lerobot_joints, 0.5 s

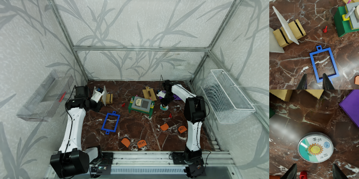R joints 12 125 101 -67 0 -29, 405 -217 58, 0 0 -100, 65 -76 0, 56. L joints 11 69 70 -61 19 31, 288 294 232, 51 -25 -82, -44 -90 0, 25. Camera -115 62 886, 64 -1 -77, 0 -100 1
{"right_j1.pos": 12.3, "right_j2.pos": 124.7, "right_j3.pos": 101.2, "right_j4.pos": -66.8, "right_j5.pos": 0.4, "right_j6.pos": -28.8, "right_grip.pos": 59, "left_j1.pos": 11.3, "left_j2.pos": 69.1, "left_j3.pos": 70.1, "left_j4.pos": -61.0, "left_j5.pos": 19.0, "left_j6.pos": 30.7, "left_grip.pos": 26}

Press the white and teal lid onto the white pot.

{"right_j1.pos": 12.5, "right_j2.pos": 126.5, "right_j3.pos": 99.7, "right_j4.pos": -63.5, "right_j5.pos": 0.4, "right_j6.pos": -28.1, "right_grip.pos": 100, "left_j1.pos": 11.3, "left_j2.pos": 69.1, "left_j3.pos": 70.1, "left_j4.pos": -61.0, "left_j5.pos": 19.0, "left_j6.pos": 30.7, "left_grip.pos": 26}
